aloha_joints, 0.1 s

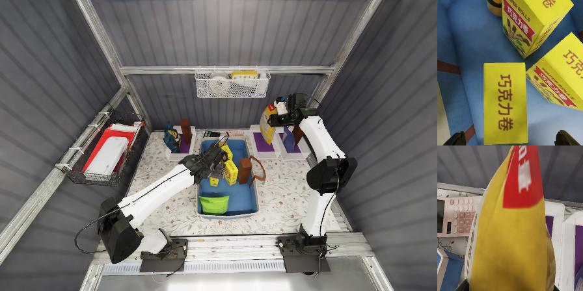R joints 2 121 126 -51 -9 -3, 559 -257 255, 67 18 -72, 18 -98 -8, 49. L joints -43 86 74 -48 -15 -24, 301 81 189, 51 -16 -85, -26 -96 2, 67. Camera -50 61 797, 63 -1 -77, -2 -100 -1
[-0.752, 1.500, 1.290, -0.842, -0.260, -0.413, 0.75, 0.031, 2.112, 2.198, -0.898, -0.154, -0.053, 0.56]

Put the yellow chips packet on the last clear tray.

[-0.752, 1.487, 1.288, -0.848, -0.277, -0.409, 0.76, 0.028, 2.164, 2.291, -0.927, -0.196, -0.088, 0.48]
